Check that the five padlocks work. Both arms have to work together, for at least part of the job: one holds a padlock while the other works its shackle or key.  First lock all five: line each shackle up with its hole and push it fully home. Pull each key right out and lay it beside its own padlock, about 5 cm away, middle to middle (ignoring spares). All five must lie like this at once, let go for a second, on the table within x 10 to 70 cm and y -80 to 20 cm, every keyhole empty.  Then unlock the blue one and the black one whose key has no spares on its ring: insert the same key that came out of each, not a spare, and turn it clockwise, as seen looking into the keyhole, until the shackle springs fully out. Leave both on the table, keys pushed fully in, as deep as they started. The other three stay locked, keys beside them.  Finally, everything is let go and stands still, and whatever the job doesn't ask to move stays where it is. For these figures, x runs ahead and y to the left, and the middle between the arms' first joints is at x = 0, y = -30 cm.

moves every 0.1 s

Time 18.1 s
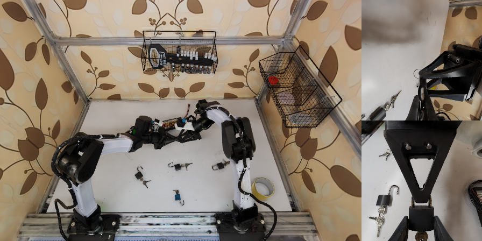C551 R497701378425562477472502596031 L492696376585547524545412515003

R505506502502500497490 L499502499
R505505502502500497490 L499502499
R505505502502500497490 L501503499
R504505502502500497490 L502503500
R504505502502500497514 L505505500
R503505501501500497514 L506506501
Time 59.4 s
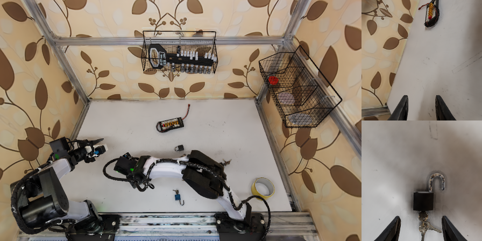C551 R449716335477592531577497564053 L406694368552542575528574439032

R493492507502502504500 L503501497
R496494505502501503500 L501501499
R497494504
R498495503
R499496501
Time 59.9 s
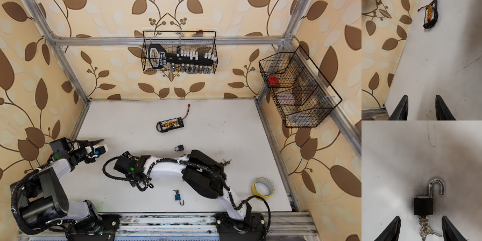C551 R448716336475591533578498563053 L407694367553542574528573438032

R499496500
R499497500
R499496500
R499497500
R499497500
R500497499
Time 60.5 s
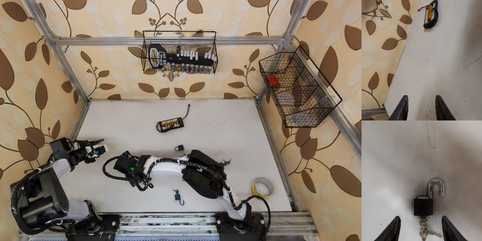C551 R448715336475591533578498563053 L407694367553542574529573438032

R500497499
R500497499
R500497500
R500498499
R500497500
R500498500
R500498500
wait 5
R500503501
R500505502
R500514505
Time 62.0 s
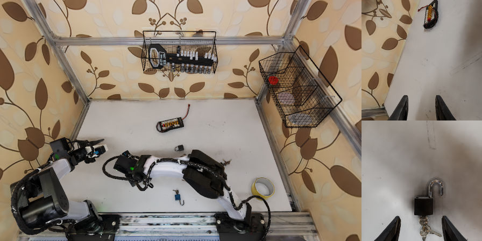C551 R447715336474591533578499563053 L407694367553542574529573438032

R499522507
R500527506
R502533502
R505536499498500496500
R507536497497500495500
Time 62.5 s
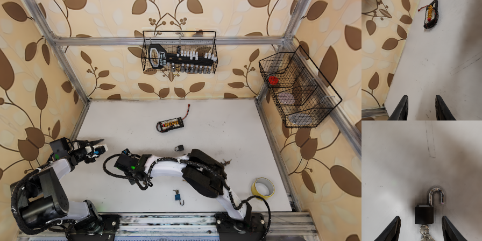C551 R445715339470589535578501562053 L407694367553542574529573438032

R507533497497500494500
R508530497497500495500
R508529497497500495500
R508529497498500495500
R508529497497500495500
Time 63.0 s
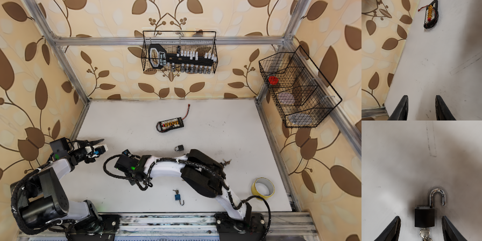C551 R446718339471589535578501562053 L407694367553542574529573438032

R508526497497500495500
R505516498498500497460
R501504498499500499460
R501501499500500500465
R501501499500500499470
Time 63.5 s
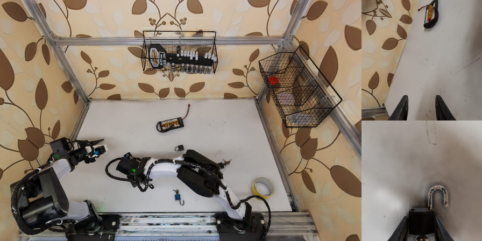C551 R447723338474591534578499562031 L407694367553542574529573438032

R501501498500500499470
R501501498499500499470
R501497499
R502493499
R501479499
R501466499
R505456503497492499490
R505447509496484501490
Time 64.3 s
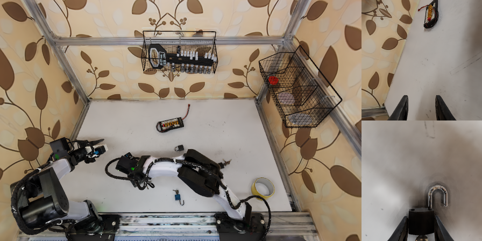C551 R450721338479593530576497564031 L407694367553542574529573438032

R511448518492468505490 L507500499500503500500
R516451523490455508490 L513500498500505500500
R519457522492444515490 L536501494500514500500
R520462516494437521490 L557501489500522500500
R518463508500435530490 L572502480500529500500
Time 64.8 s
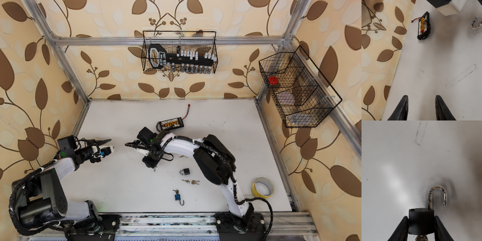C551 R462713352464593503539513591031 L418694367563542565519573435032

R516461504504435537490 L576502472500531499500
R514461501510441542490 L574502465499531499500
R510458503515447546490 L573502459499532498500
R502461497514460539490 L561505466498525497500
R495463495513471531490 L550509475498518497500
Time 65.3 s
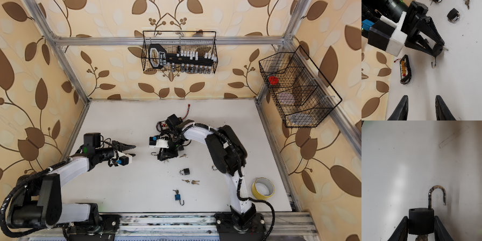C551 R473710358438575479481512597031 L447694357582542538492575434032

R488466491509480522490 L532510487497510497500
R488470490506487516490 L520513493496504498500
R491473492503492512490 L508511497496500499500
R493475494502495510490 L503510497497499499500
R494476494501496508490 L501510496496499500500
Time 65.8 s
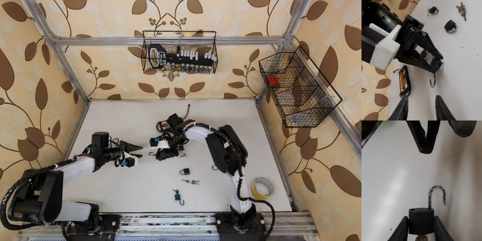C551 R471708357433570475469504595031 L454694356585540533489576436032

R494477494500496508490 L501511494495500500500
R495478495500497507490 L501512493495500500500
R496483496500498505490 L500511493495500500500
R498490498 L500510494496500500500
R499496499 L500506497
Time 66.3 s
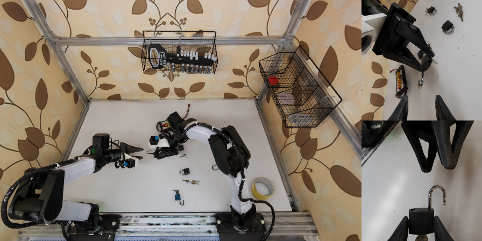C551 R470702356429565474466501594031 L454697355585541532489573433032

L500503498
L500501499
hold
R499501502
R499500502
R499500502
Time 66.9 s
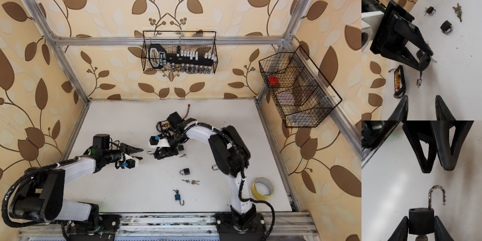C551 R470702355429565473466502594031 L454697354585542532489573432032

R499501502
hold
R500502501
R500502501
R500502501 L505500501501501501500
R500502500 L509501503502502503500
R500502500 L516503506504503505500
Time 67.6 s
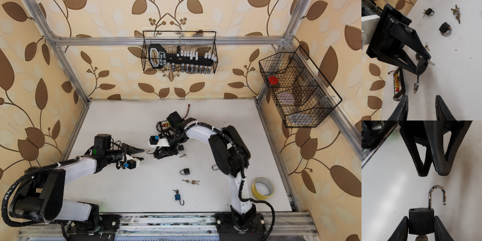C551 R470702356429565474466501594031 L456698354585543530487573433032

R500503500 L519504510506502507500
R500502500 L514500513507501505500
L507495514507499504500
L501494513505498502500
L500493512504498501500
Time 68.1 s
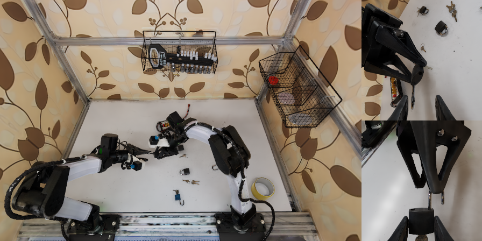C551 R470702356429565474466501594031 L460700354584546529482573435032

L501493510504499501500
L501493509504499500500
L501494508503500500500
L501497504
L500499502501500500468
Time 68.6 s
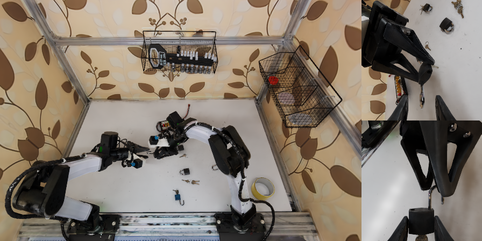C551 R469702356429565474466501594031 L460698357584546531482575437022

L500500500500500500468
L500501499500500500488
hold
R500502499
hold
R500502499 L499500499493496498498
L498500498486493495498
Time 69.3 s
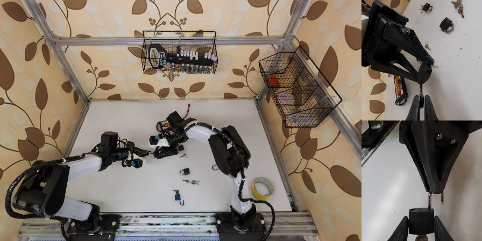C551 R469702356429565474466500594031 L460699357583546531483574435004

L497501496472485490498
L497501495461479487498
L498502493453475484498
L498502492449473482498
L498501492448472482498
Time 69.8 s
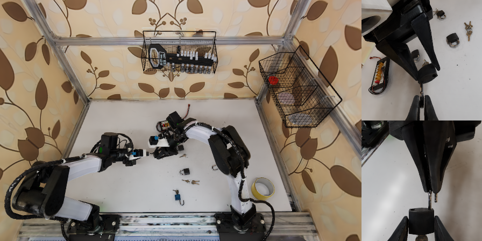C551 R469702356429565474466500594031 L460699356583547530508544411004

L499501492447471481498
L500499492446471481498
R502500501 L500499493446471481498
R502501502 L501498493447471481498
R502501502 L502498493447471482498
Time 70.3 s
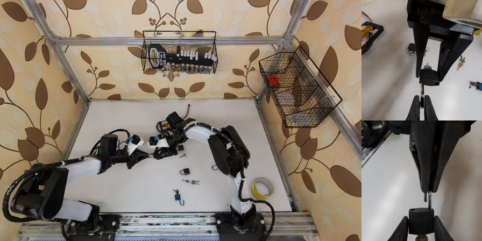C551 R469702355429565473465501594031 L460699354583547530546473415003

R502501501 L502497493447471482498
L502496494447471482498
L503495494447472482498
L503495495447472482498
L503494495448472482498
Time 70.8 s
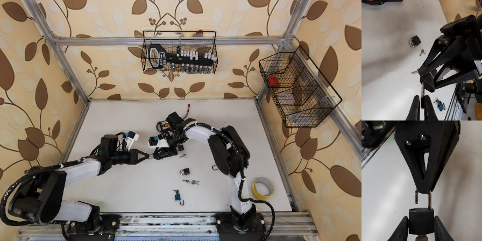C551 R469702355429565473465501594031 L461698353583548530556423468004

L503493496448472482498
L503494497455475484498
R501501502 L503494497462479487498
R501501502 L503495498475486491498
R501501502 L504496498485492495498
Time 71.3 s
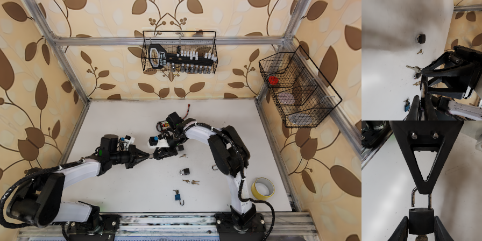C551 R469702355429565472465501594031 L461697353583548530543412521004

L503497498493496497498
R500500502 L503497498497498498498
R500500502 L503496498
R500500502 L503497498
L502497498
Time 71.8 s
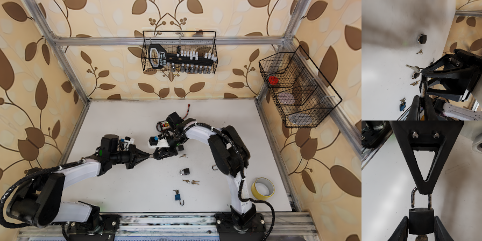C551 R469702355429565472465502594031 L461697353582548530541413527004

L502497498
L502497497
L502497497
L502497497
L502497498
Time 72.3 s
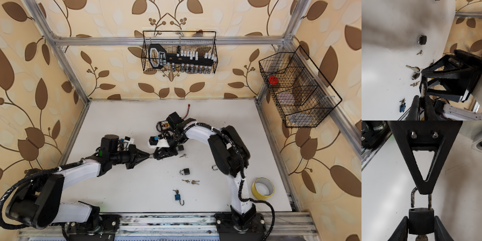C551 R469702355429565472466502594031 L461697354582548531541413527004

L502498498
L502498498
L502498498
L502498498
L502498498
L506500500
L509502501499502499498
L514505504498501499498
L518508506
R498498501 L520508507
R496496501502499503490 L519508507
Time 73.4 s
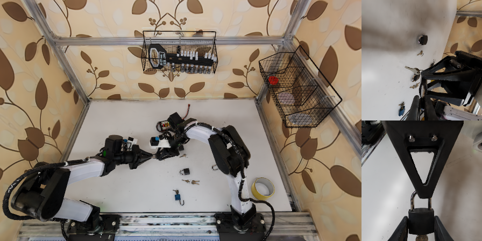C551 R472704355432568473468505595031 L465700354582548530541413528004

R492493502502498505490 L515505506501501500498
R489490501503497506490 L512503506502502500498
R486488500503497508490 L509501505503502501498
R485487500503496508490 L509500504503502501498
R485486499502496509490 L508500504503502501498
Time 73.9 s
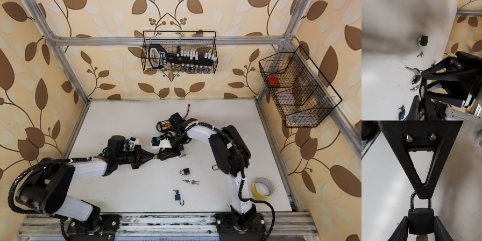C551 R474706356433570474469506595031 L466701355582548530541413527004

R484486499502496509490 L508500504504503501498
R484486499502496509490 L508500504505503501498
R484486499502496509490 L509500503505503502498
R484486499502496509490 L509500503505503502498
R484486498502496509490 L508500503505504502498
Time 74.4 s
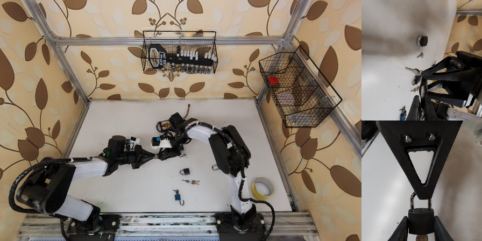C551 R474706356434571475470506595031 L467701355582548531542413524004

R483486498502496509490 L508500503505504502498
R483485498502496510490 L508500503505504502498
R483485498502496510490 L508500503505504501498
R483485498502496510490 L508500503505504501498
R483486498502496509490 L508500503504504501498
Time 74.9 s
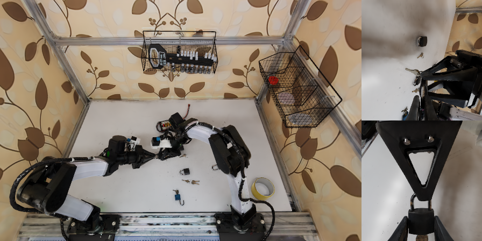C551 R474706356434571475470506595031 L467702356582548531543412521004

R483485498502496510490 L508500503504503501498
R483485498502496510490 L508500503502503501498
R483485498502496510490 L508500503501502500498
R483485498502495510490 L508500503500501500498
R483485498502495510490 L508500503498501499498
R483485498502495510490 L503497501
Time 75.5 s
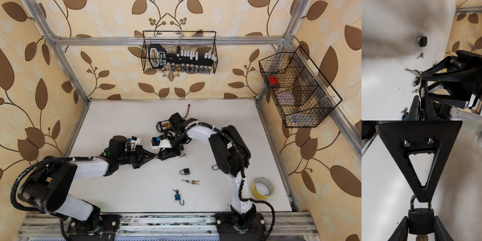C551 R474706356434571475470506595031 L467702356582548531543412521004

R483485498502496510490 L498494499498500499498
R483485498502495510490 L491490497
R484486498502496509490 L486487494497500499498
R488487498501496508490 L485487493498501499498
R494491498501496506490 L485488491497502498498
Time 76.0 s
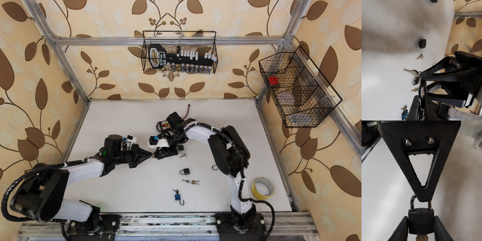C551 R469703356430567475468502595031 L463698356581548534543413522004

R499496498500497503490 L491493491496503498498
R502498497 L496498491496504498498
R503500497 L500501492496504498498
R503501497 L501502493497504498498
R503501497 L501502493497504499498
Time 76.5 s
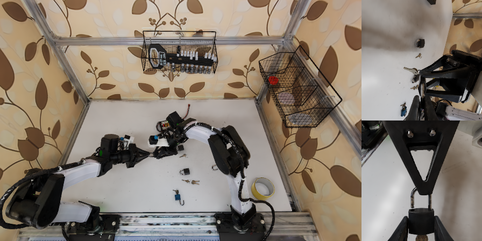C551 R469702356428565474467501594031 L461697355581548534542412523004

R503501498 L501502494497504499498
R502501499 L500502494497504499498
R502501500 L500502495497503499498
R501502501 L500503496497502500498
R501502501 L500503498
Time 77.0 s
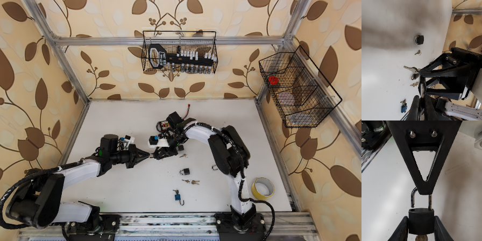C551 R469702355429564472466503594031 L461696354583547531542412522004

R501502502 L500503499
R501502502 L500503499
R501502503 L500503500
R501502502 L500503500
R501502502 L500503500
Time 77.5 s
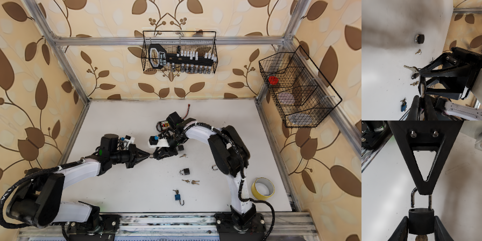C551 R469702355429564472465503594031 L461696354583547530542412523004

R500502502 L500502500
R501502502 L500502500
R501501502 L500502500
R501501502 L500502500
R500501502
R500501502
R500501502
R501501502
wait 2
L504504501501500501498
L508506502503501501498
L513508504505502502498
L516510505506503502498
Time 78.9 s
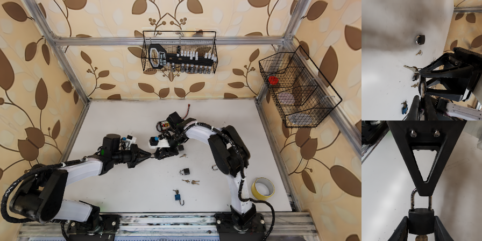C551 R470703356431567474466501594031 L463698355583547530543412521004

R496496499 L517509505506503502498
R495495499499500504490 L517509505506502502498
R494494499499500504490 L513506503503500502498
R492491497498500506490 L510503502501499501498
R489488497497500507490 L507500502500498500498
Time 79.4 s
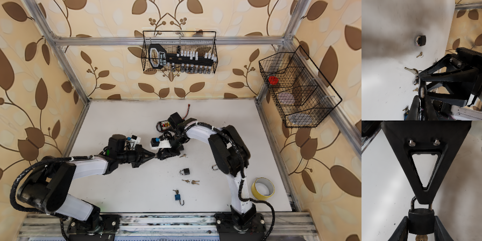C551 R473706356434571475466501594031 L467701356583548529544412518004

R488487497497500507490 L507500502499498499498
R488487497497500508490 L507500502
R487487497497500508490 L506500502499498499498
R487487497497500508490 L506499501498498499498
R486486496497500508490 L506499501498497499498
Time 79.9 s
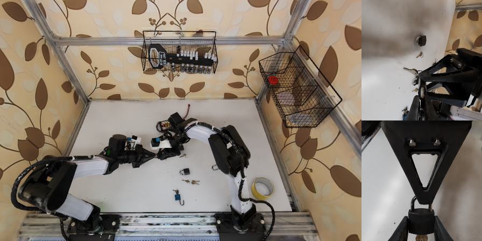C551 R473706357434571475466501594031 L467701356583548529544412519004

R486486497497500508490 L506499501497497499498
R486486497497500508490 L506499502497497499498
R486486497497500508490 L506499502496497499498
R486486497497500508490 L506499502496496498498
R485486497498499508490 L506499502496496498498
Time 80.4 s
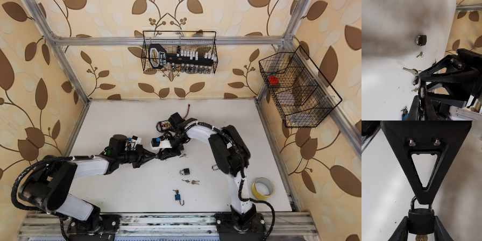C551 R474706356434571475467502594031 L468701356583548529543412521004

R485486497498499509490 L505499502495496498498
R484485498498499509490 L505499503495496498498
R484485498498499509490 L505499503495495498498
R484485498498499509490 L505499503494495498498
R484485498499499509490 L505498503494495498498
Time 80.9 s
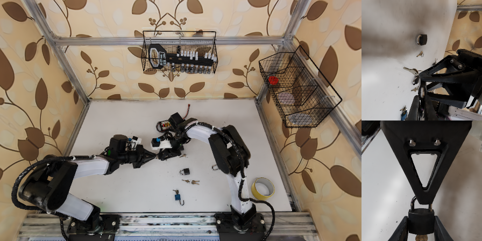C551 R474706356435571475467503594031 L468702356583548528543413523003

R483485499499499509490 L505498504494495497498
R483485499499499509490 L505498504494494497498
R483485499499499509490 L505498504493494497498
R483484499499499510490 L505498504493494497498
R482484499500499510490 L505497505493493497498
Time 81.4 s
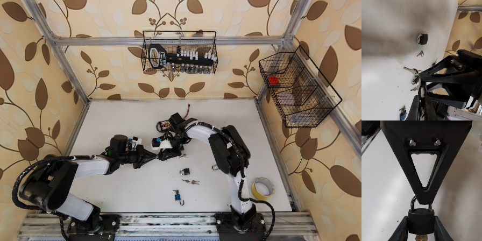C551 R474706356435571474467504594031 L468702355583548528542413524003

R482484499500499510490 L505497505493493497498
R482484500500499510490 L504497505492493497498
R481484500500499510490 L504497505492493497498
R481484500500499510490 L505497505492493497498
R481484500500499510490 L505497505493493497498
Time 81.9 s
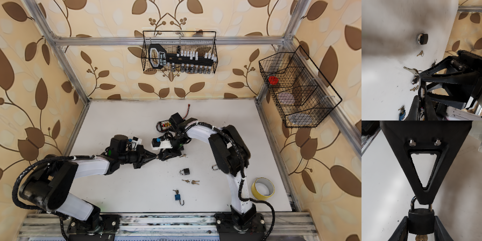C551 R474706356435571474467505594031 L469702355583548528542413526004

R481484500500499510490 L505498506495494497498
R481484500500499510490 L504498506497495498498
R481483500500499510490 L504498506499496499498
R480483500500499511490 L504498505500497499498
R480483500500499511490 L499495503501498500498
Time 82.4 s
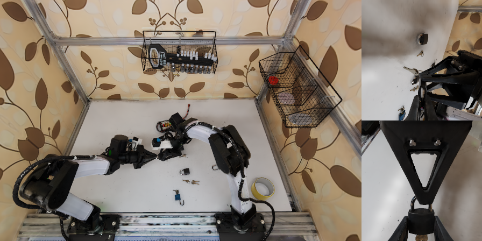C551 R475707356435572474467505594031 L469702355583548528542413526004

R480483500500499511490 L493492502
R480483500500499511490 L487489499502498500498
R481483500500499510490 L481486497
R486485500499499509490 L480485495502499499498
R492487500499500507490 L481485493
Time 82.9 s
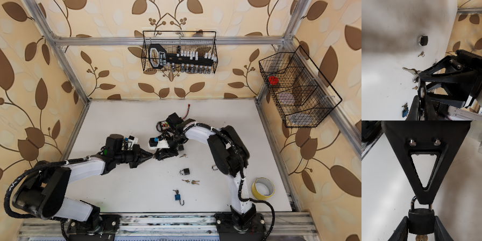C551 R469704355431568474466501594031 L464699355582549530544413523004

R498491500498500504490 L487489494
R502495499 L493493494
R506498500 L496496495499500497498
R506499500 L497497496
R506499501 L497497496
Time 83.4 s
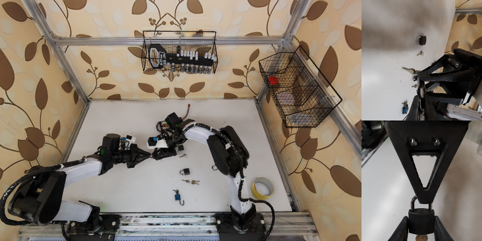C551 R468703355429565473465501594031 L462697354582549530544413522004

R506499501 L497497497
R506500501 L497498497
R506501502 L498500497
R506502503 L499500498
R506502504
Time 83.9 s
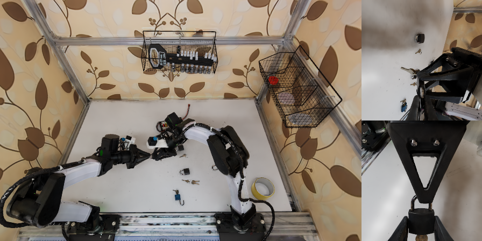C551 R468702354428564471464503593031 L462697353583547530542412522004

R505502505502501498490
R505503505502501498490
R505503505502501498490
R505503505502502498490 L499502500
R505503504502502498490 L499502500
R505504504502501498490 L499502500
R505504504502502498490 L499502500
R505504504502502498490 L499502500
R505504504502501498490 L500503500
R505504504502501498490 L502504501
R505504504502502498514 L504505501
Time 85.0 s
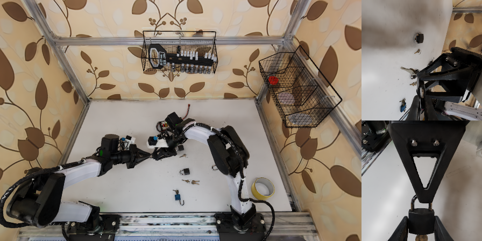C551 R468701354428563471464503593031 L462696353583546530541412522004

R505504504502502497513 L506506502
R505504504502502497512 L505506503
R501505498501500497500 L504506504
R501507496501499497500 L503506503
R503509497501499497500 L503506502
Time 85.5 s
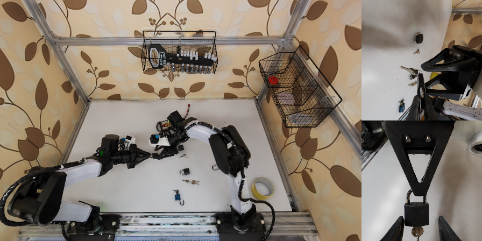C551 R470701356428563473467502594043 L463696354584545530540411523004

R509512498 L503506502
R515516500 L503506502
R516516500497499498500 L503505502
R513514500494498499500 L501502503
R507511496492497500500 L500500503
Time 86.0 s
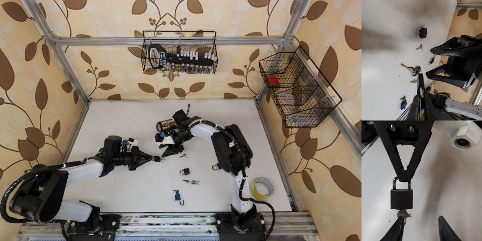C551 R475702362427564478469497595043 L465699351584547525541413525004

R498510484487494500500 L496497511503497502498
R493513475485493499500 L496495513505496501498
R493515472484493499500 L497495513505496501498
R494514470484494499500 L497494512505497501498
R494512471485495500500 L498494511505497501498
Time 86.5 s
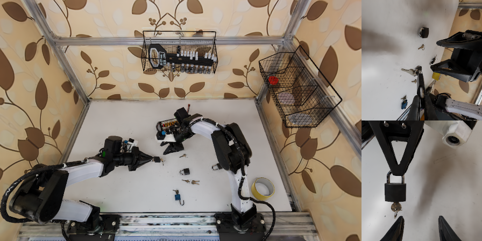C551 R476703364427565477468497595043 L464699351584548526542413526004

R493511472485495500500 L498494510504498501498
R494509475487495500500 L499494508504499500498
R496505481490497500500 L500496505503499500498
R498500489494498501500 L500498502
R499497497
